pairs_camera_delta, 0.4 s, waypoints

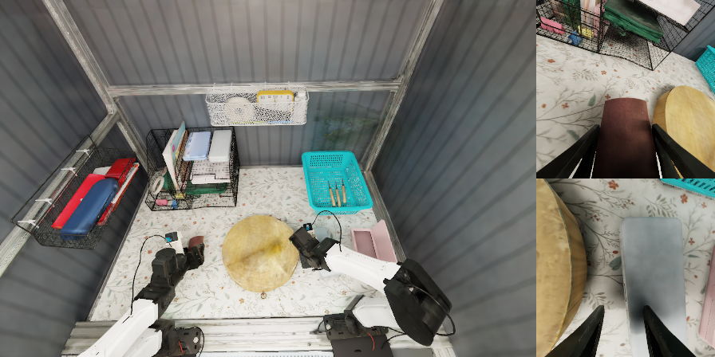R 175 298 868, 15 28 95, 97 -21 -9, 48. L -284 266 858, 12 -30 95, 93 -29 -21, 66. Camera 899, -3 -65 -76

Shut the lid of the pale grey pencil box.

R: position x=-5 y=+7 z=+0 rotation rx=-2.0 ry=-2.6 rz=-0.4 grip=-1 | L: position x=+0 y=+0 z=+0 grip=-16
